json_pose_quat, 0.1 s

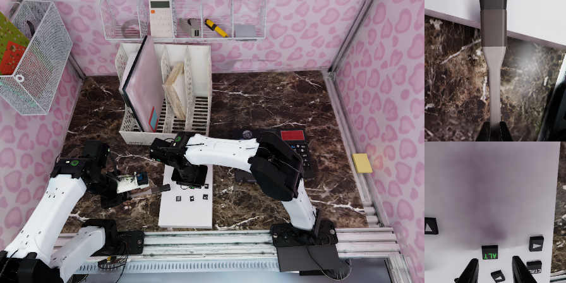R 169 42 69, 0 -2 -100, -23 -97 3, 33. L 129 247 92, 4 -27 -96, -98 -20 1, 10. Camera -137 -27 875, 50 0 -87, -4 -100 -2
{"right": {"position": [0.169, 0.042, 0.069], "rotation": [0.013, 0.993, -0.115, -0.001], "gripper": 0.033}, "left": {"position": [0.129, 0.247, 0.092], "rotation": [0.091, 0.767, -0.628, 0.100], "gripper": 0.010}}

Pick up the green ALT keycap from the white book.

{"right": {"position": [0.166, 0.047, 0.069], "rotation": [0.005, 0.993, -0.117, -0.006], "gripper": 0.034}, "left": {"rotation": [0.091, 0.766, -0.628, 0.101], "gripper": 0.000}}
